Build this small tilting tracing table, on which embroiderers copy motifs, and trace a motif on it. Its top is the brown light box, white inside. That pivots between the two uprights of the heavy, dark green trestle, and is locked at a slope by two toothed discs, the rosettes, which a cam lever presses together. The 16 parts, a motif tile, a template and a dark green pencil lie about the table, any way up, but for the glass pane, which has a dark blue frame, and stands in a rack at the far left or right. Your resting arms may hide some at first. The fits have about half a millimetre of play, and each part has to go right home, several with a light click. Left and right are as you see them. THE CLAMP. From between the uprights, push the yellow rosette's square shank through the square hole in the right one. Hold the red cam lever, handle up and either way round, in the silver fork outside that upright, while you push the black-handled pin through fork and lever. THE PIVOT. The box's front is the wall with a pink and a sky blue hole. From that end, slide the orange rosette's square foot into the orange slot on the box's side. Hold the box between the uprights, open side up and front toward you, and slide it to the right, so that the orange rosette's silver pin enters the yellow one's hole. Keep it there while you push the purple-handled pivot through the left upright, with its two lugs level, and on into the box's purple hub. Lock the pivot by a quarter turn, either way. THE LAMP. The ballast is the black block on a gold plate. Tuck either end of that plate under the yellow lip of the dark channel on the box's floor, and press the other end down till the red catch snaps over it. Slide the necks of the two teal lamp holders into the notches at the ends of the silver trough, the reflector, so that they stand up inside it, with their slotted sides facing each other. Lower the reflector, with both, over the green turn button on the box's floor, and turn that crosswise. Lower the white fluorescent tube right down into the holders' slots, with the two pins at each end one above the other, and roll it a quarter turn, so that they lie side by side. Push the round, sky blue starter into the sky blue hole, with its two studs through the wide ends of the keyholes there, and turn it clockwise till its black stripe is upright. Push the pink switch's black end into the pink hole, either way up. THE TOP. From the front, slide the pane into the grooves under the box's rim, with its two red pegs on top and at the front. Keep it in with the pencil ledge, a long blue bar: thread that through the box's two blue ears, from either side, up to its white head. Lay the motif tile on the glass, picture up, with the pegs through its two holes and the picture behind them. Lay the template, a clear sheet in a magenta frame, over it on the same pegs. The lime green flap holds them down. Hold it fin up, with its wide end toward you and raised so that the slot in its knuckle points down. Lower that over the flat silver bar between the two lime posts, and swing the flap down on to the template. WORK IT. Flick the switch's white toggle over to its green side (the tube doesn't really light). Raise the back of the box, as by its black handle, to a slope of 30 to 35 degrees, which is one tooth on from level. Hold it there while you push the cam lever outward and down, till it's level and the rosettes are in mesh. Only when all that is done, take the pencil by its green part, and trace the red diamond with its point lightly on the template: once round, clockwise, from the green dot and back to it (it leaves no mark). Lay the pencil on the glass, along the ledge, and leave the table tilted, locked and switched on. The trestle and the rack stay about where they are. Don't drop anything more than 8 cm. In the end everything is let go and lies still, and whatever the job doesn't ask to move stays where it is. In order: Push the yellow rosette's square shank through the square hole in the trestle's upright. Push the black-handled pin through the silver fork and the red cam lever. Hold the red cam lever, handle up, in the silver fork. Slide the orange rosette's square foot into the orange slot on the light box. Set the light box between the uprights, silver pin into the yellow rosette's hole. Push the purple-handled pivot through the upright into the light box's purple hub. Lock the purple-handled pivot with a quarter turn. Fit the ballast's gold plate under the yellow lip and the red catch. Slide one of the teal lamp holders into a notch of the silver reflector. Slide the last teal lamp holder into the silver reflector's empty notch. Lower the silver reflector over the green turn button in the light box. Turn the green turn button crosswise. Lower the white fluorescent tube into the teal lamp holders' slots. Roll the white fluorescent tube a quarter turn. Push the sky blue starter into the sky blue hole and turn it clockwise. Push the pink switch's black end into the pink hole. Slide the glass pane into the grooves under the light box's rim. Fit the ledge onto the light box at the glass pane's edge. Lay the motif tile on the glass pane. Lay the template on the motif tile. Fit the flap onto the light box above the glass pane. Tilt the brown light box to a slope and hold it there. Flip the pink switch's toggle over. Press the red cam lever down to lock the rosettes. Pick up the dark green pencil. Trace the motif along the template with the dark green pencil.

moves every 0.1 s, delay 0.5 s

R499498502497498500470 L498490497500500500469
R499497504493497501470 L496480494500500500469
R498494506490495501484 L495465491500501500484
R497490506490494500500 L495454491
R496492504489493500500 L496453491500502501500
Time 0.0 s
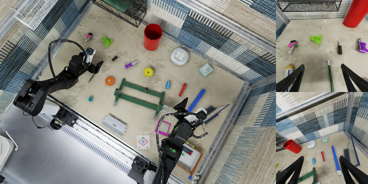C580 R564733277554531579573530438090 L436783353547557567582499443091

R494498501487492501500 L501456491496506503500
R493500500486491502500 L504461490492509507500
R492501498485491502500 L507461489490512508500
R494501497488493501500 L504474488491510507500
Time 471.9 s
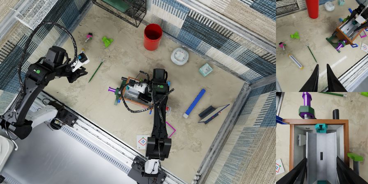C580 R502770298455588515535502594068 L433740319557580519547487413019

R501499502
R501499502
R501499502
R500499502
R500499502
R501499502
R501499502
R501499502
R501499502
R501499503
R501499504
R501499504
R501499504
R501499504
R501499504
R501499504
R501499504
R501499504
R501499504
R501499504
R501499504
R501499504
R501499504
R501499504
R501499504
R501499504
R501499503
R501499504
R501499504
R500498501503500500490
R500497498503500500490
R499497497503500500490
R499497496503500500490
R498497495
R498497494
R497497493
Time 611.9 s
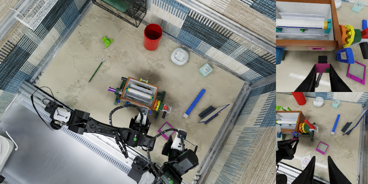C580 R542748238514575565596507472033 L506775266526574562595494468029

L493493504503500501490
L496494502
L499496500
hold
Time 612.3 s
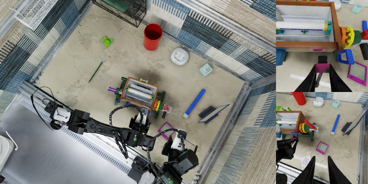C580 R542748238514575565596507472033 L506774267525572564595496468029

L500502499
L500503499
L500502498
L501501498
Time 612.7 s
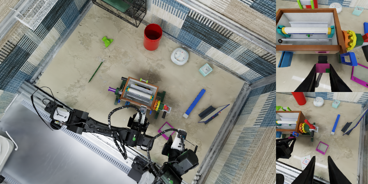C580 R542748238514575565596507472033 L504772269524570567595498468029

L501501498
L501501499
L501501499
L501501499
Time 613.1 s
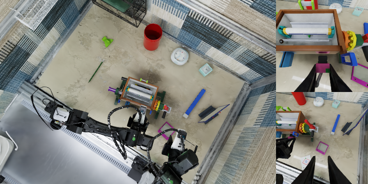C580 R542748238514575565596507472033 L503772269524570567595499468029

L501501499
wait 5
L501500502
L502500504499500501490
L502500506
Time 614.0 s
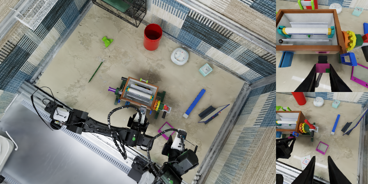C580 R542748238514575565596507472033 L504772269524570567595498468029

L503499507
L503499508
L504500508
L504499507
L503500507
L502500505
L501500503
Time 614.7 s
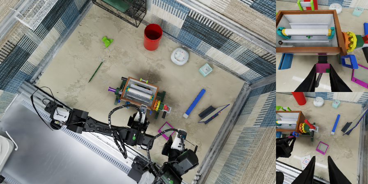C580 R542748238514575565596507472033 L504772270524570567595499468029

L501499503
L501499503
L501500503
L501500502
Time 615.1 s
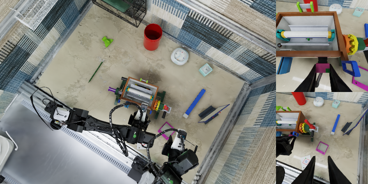C580 R542748238514575565596507472033 L505772272524570567594499467029

L501500502
hold
hold
hold
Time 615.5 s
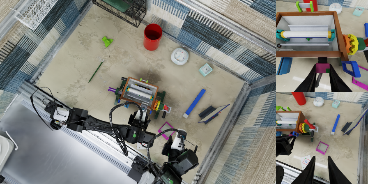C580 R542748238514575565596507472033 L505772272524571566594499467029

hold
hold
hold
hold
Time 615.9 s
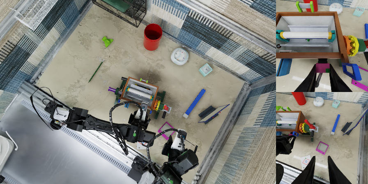C580 R542748238514575565596507472033 L505772273524571566595498468029

L502500503
L503500505
L504500506
L504500509
L504501511
L504501511
L503501511
L503501508
L501501504
L501501502
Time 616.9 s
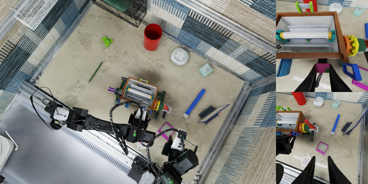C580 R542748238514575565596507472033 L505772273524571566594500467029

L500501502
L500501502
L500501502
L500501502
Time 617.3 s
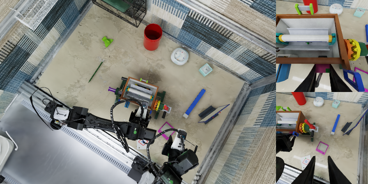C580 R542748238514575565596507472033 L506772275524571566595499468029

L500501502
L500501502
L500501502
L500501502
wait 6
L500501501500499501514
L500501502500499501511
L500500501500500501510
L500500498
hold
hold
hold
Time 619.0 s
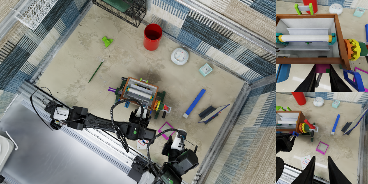C580 R542748238514575565596507472033 L506772276524571566595498468040

hold
hold
hold
hold
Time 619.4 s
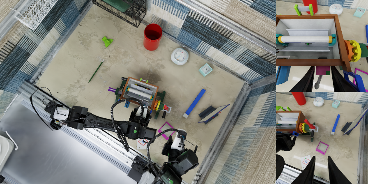C580 R542748238514575565596507472033 L506772276524571566595499467040

hold
hold
L500501499
L500502499
L500501499
L500501499
L501501499
L500501499
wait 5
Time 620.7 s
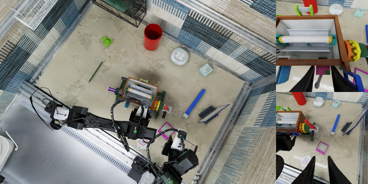C580 R542748238514575565596507472033 L506772276523571566595499467040

R507504504500502498491 L498495493
R515508508501504496491 L496489487
R521512512501505495495 L493480483500502501500
R525517513501506494500 L490474481500504502500
R526519515501507494500 L487471487501510507500
R527518515501507493500 L485466495501514509500
R528516516502508493500 L483458501501520510500
R528515516503508492500 L481450503501523510500
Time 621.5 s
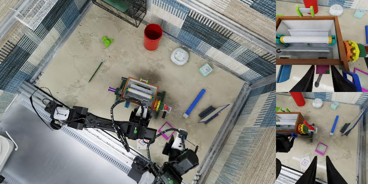C580 R544748239517574565595505470024 L506770275524571566595498468040

R528516516503509492500 L481451504501526510500
R527516515504509492500 L484457505501527511500
R527514515505509491500 L483466504502528512500
R527513515505510491500 L484469503503528511500
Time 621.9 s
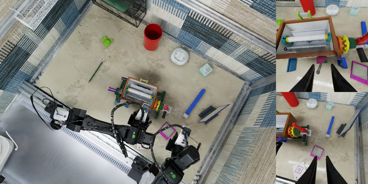C580 R551753243525573564593500464024 L504764271525571565590506458040

R525513514506510491500 L483470502504529510500
R524512513506510491500 L484468502504529508500
R522511512507510491500 L484467502505529507500
R521510511507510492500 L485468502505529506500
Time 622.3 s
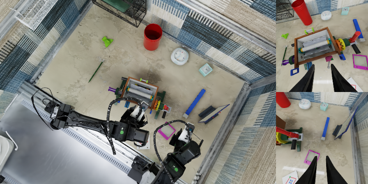C580 R557758247532571563591496458024 L499752274532571562579516441040

R520509510507510492500 L485470501507529505500
R519508509507510492500 L485472500507529505500
R517507508508510492500 L485473500509529504500
R516507507508510492500 L485473500509529503500
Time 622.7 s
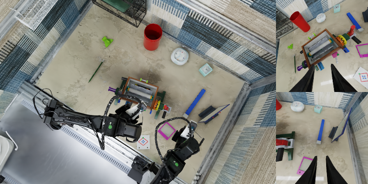C580 R563763250541566562587492451024 L493744276538572558560529425040

R515506505509510492500 L484474500510529502500
R514505504509510492500 L485474499511528501500
R513504503509510492500 L485475498512528500500
R512503503510510492500 L486476497513528500500
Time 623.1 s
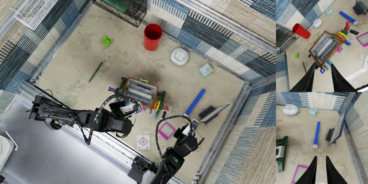C580 R568767253549561562582490444024 L488737279546570554537540416040

R512504500512512491500 L486477498514527500500
R512505498514513491500 L486477498515526499500
R512504494517516490500 L486478497516526498500
R512500491521518488500 L486479496516526498500
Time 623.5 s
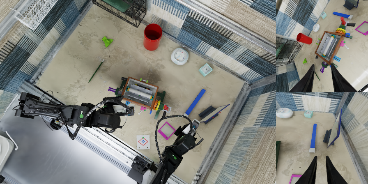C580 R572771254557555561577489437024 L481731281554567551514552416040

R516495493521517488500 L489480495515524497500
R519489497520514489500 L492481495513521496500
R521481501518511490500 L495484494511518496500
R517480501516509491500 L497486493508515495500
